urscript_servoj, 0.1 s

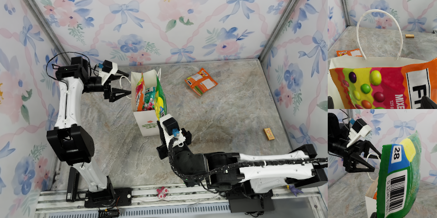R joints 90 80 82 -16 64 12, 153 53 417, 90 42 -11, 42 -91 2, 12. L joints 6 109 110 -84 75 82, 379 184 325, 13 -96 -26, -99 -14 1, 83. Camera -103 46 970, 49 0 -87, -5 -100 -2
servoj([1.5698, 1.3939, 1.4346, -0.2852, 1.1226, 0.2010]) # right
rq_move(222) # right
servoj([0.1066, 1.8945, 1.9249, -1.4741, 1.3153, 1.4326]) # left
rq_move(27) # left

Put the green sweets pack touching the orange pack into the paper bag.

servoj([1.5760, 1.4187, 1.4428, -0.2626, 1.1099, 0.1939]) # right
rq_move(233) # right
rq_move(33) # left
